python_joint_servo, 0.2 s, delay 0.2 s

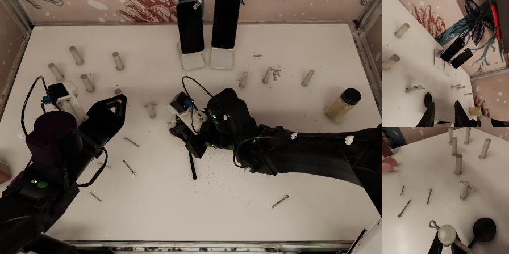R joints 45 107 51 24 -17 -5, 304 72 93, 36 78 -51, 88 -46 -8, 13. L joints -19 56 20 19 1 -58, 321 192 189, 90 -33 -30, 5 -59 81, 25. Camera 9 30 700, 44 1 -90, 1 -100 -1
right.servo_j([0.779, 1.865, 0.890, 0.422, -0.299, -0.089])
right.gripper.move(0.013)
left.servo_j([-0.323, 0.978, 0.355, 0.339, 0.026, -1.007])
left.gripper.move(0.025)

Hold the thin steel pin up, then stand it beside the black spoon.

right.servo_j([0.925, 2.112, 1.069, 0.558, 0.077, 0.107])
right.gripper.move(0.000)
left.servo_j([-0.313, 0.985, 0.373, 0.317, 0.027, -1.010])
